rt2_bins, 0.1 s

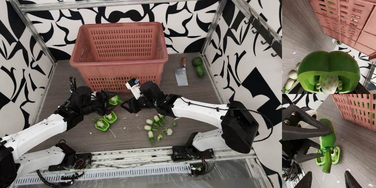R 217 9 182, 34 78 -52, 65 -59 -47, 51. L 248 71 175, 52 -71 -47, 49 -20 85, 66. Camera -186 -45 841, 57 -3 -82, -7 -100 -2

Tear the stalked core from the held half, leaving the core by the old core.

0 129 129 127 128 128 128 115 128 128 128 128 128 128 85
